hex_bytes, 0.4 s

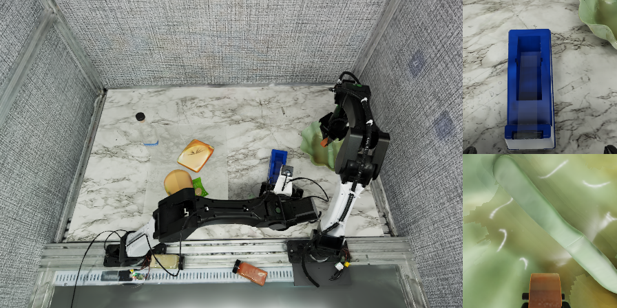R 356 869 560, -5 100 -3, 59 0 -81, 18. L 158 849 363, 16 58 80, 98 1 -20, 83. Camera 965, -1 87 50, 100 1 0

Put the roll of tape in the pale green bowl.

80B8069218047FC7F9E157D780E80A7FE7FA8111A3
